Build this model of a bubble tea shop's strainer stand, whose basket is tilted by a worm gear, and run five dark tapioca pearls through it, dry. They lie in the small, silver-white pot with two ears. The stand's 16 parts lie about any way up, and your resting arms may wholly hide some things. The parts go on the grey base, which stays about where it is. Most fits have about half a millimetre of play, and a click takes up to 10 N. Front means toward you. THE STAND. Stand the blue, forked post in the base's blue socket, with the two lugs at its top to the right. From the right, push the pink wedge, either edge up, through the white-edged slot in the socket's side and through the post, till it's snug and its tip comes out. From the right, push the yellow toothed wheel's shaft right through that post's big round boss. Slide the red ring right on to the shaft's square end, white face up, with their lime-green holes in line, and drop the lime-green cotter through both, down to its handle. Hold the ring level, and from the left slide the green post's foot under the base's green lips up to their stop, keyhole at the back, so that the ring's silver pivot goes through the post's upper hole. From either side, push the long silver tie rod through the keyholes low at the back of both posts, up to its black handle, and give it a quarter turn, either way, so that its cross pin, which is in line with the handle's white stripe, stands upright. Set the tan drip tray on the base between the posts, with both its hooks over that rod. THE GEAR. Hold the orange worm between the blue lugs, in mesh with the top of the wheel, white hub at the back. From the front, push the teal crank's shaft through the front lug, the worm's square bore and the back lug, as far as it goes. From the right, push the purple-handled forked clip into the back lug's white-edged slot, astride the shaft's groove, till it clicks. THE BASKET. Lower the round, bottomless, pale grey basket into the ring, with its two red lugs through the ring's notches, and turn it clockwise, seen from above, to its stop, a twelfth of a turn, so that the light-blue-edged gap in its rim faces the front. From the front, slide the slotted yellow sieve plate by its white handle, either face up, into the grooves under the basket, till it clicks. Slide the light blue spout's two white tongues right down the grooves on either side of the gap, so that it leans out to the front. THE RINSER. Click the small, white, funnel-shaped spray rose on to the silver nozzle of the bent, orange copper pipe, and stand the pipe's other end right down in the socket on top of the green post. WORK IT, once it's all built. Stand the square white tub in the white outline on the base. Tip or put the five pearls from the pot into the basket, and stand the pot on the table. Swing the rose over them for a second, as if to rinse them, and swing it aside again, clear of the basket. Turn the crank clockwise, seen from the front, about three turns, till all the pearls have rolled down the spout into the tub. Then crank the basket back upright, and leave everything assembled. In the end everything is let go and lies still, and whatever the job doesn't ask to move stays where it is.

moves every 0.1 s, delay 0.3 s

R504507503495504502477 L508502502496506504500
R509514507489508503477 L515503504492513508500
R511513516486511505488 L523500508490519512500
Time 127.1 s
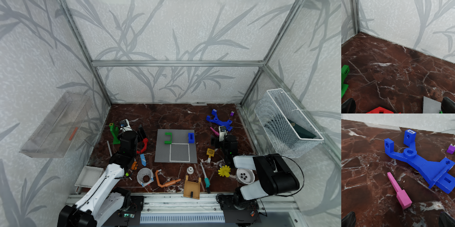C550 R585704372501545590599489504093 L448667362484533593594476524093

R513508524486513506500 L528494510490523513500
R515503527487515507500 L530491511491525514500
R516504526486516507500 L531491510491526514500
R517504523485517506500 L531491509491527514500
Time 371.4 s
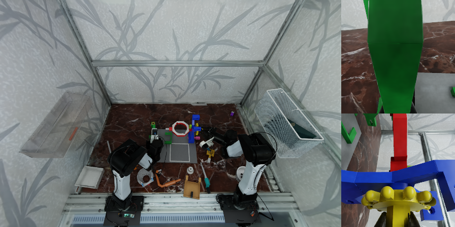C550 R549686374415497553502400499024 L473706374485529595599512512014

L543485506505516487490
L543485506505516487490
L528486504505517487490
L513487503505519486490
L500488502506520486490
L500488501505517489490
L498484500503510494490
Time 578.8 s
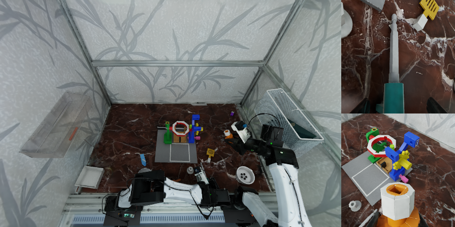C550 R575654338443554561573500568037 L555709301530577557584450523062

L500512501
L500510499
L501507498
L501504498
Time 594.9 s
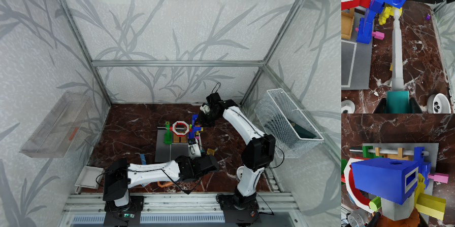C550 R544676373452586514587549498037 L544674327538561570587450497023

R499496501
R500496501
R500496501
R500496501
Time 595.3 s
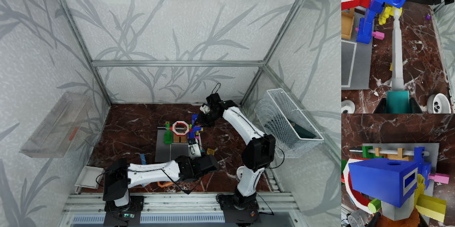C550 R544677373451586514587550498037 L544674327538561570587450497023

R500496501
R500496501
R500496500
R500496500
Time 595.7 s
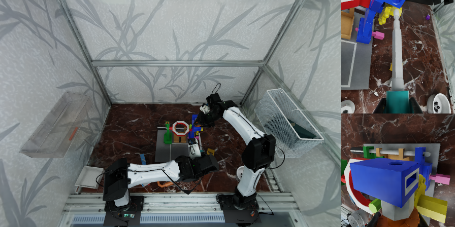C550 R544677373451586515586550498037 L544674327538561570587450497023

R500496500
R500497500
R500497500
R500497500
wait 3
L501500504
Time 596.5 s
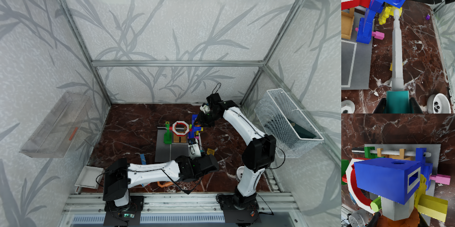C550 R543676373450585515586550498037 L544674327538561570587450497023

L502501507
L502501507
L503501508
L504499508499501500490
L504498508
L505497508
L506496508499501499490
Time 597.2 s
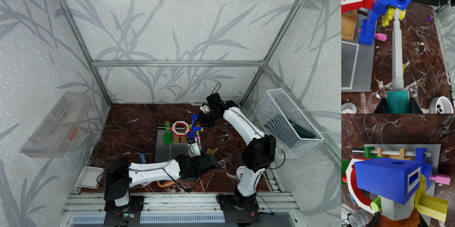C550 R543676373450585515586551498037 L543675328536562570587451498023

L507495506
L508495504
L506495501499503498490
L506495500499503498490
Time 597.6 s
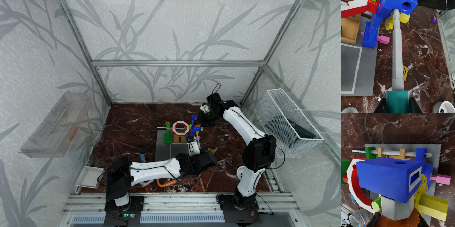C550 R543676373450585515586551498037 L542676331534562571588452500023

L506495500499503498490
L506495500500503498490
L506495500
L505494500
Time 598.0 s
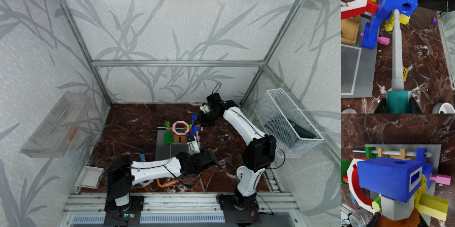C550 R543676373450585515586551499037 L543676332534562571588452500023

L504495501
L503496501
L501497501
hold
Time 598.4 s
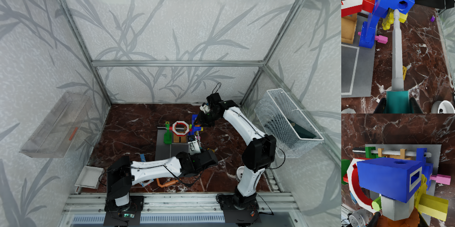C550 R543676373450585515586551499037 L544676332536563569588452499023

hold
hold
L499499501
L499499502500499501490
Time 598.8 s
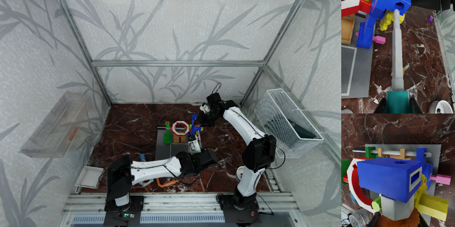C550 R543676373450585515586551499037 L544675332536562570587451498023

L499499502
L500499501500500500490
L498503500
L497505500
L498505500
L498505501
L499505502
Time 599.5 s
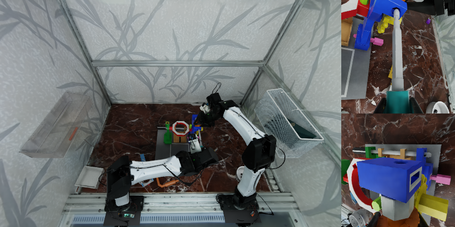C550 R543676373450585515586551499037 L545674333537561570586449498023

L499505503
L499504503
L500504504
L500504504
L499504505
L500504504
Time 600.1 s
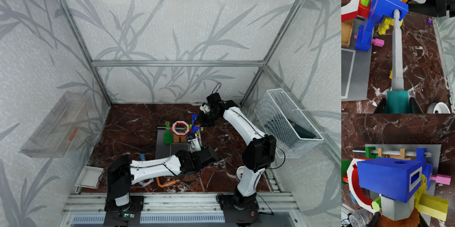C550 R543676373450585515586551499037 L544674334537561570587450498023

L500503503
L500503502
L500503502
L500503502
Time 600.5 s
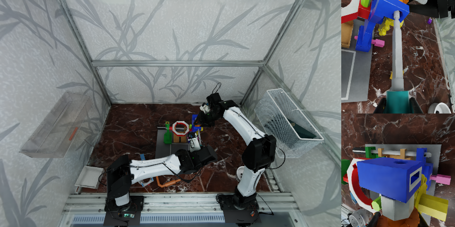C550 R543676373450585515586551499037 L544674334537562569587450498023

L500503502
L501503501
L500503501
L500503500
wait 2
L499502500
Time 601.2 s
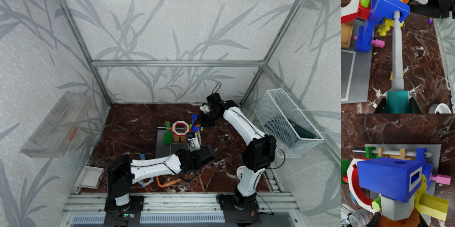C550 R543676373450585515586551499037 L544675335537562569587450498023

hold
hold
hold
hold
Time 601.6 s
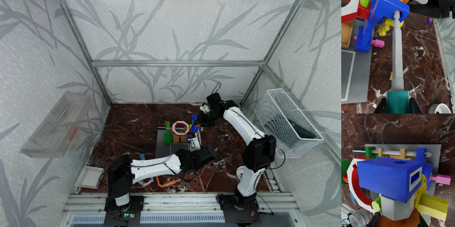C550 R543676373450585515586551499037 L544675335537562569587450498023

L499500501
L500501502
L500501502
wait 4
L499500502
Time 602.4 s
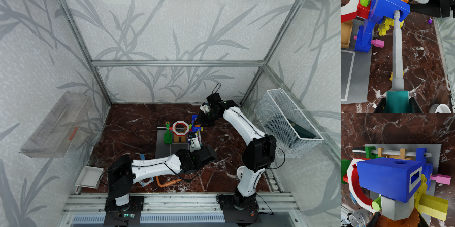C550 R543676373450585515586551499037 L545675335537562570587450498023

L499500502
L499500502
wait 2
L500500501
hold
L500500502
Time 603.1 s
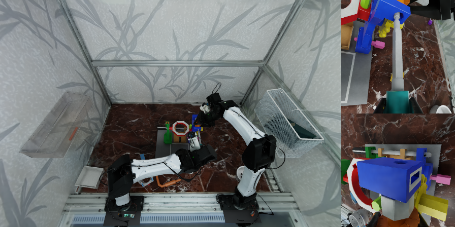C550 R543676373450585515586551499037 L544675336537561570587450498023

hold
L500500502
hold
L500500502
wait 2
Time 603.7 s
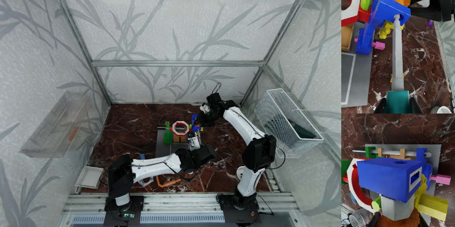C550 R543676373450585515586551499037 L544675337536561570587451498023

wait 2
L502500504
L502500506
L502500505
L501501506
L501501507
L501501505
